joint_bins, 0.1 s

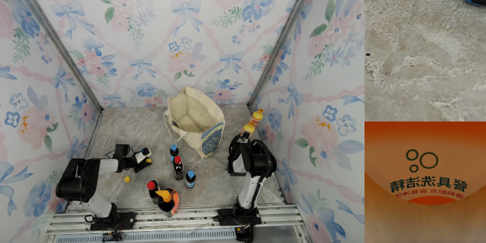R joints -3 113 25 82 31 3, 400 -415 102, 82 -57 -10, -57 -82 1, 47. L joints -4 98 33 5 42 49, 299 165 21, 31 -70 -64, -91 -41 1, 31. Camera -90 -32 918, 61 -1 -80, -3 -100 -1

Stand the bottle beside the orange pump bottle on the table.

128 128 128 128 128 128 8 128 128 128 128 128 128 0
